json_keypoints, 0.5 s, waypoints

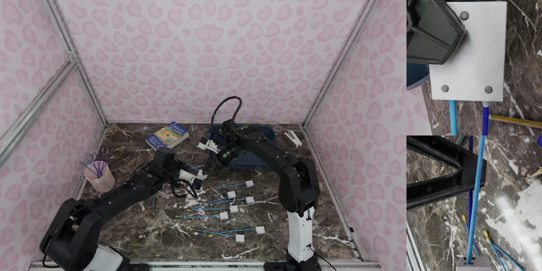R 324 1 158, -25 70 -67, 59 -44 -68, 16. L 348 73 142, 57 -55 -61, -56 28 -78, 6. Camera -133 39 890, 66 -3 -75, -2 -100 3
{"right": {"points": [354.0, -82.6, 238.6, 313.9, 9.2, 170.1, 334.8, -6.5, 146.1]}, "left": {"points": [279.4, 138.4, 215.1, 340.6, 76.3, 131.7, 355.0, 69.1, 151.6]}}

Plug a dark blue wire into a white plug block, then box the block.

{"right": {"points": [376.5, -122.7, 246.6, 351.0, -37.6, 165.2, 365.4, -46.2, 154.3]}, "left": {"points": [254.9, 182.1, 232.8, 316.3, 116.7, 150.6, 340.7, 111.8, 182.6]}}
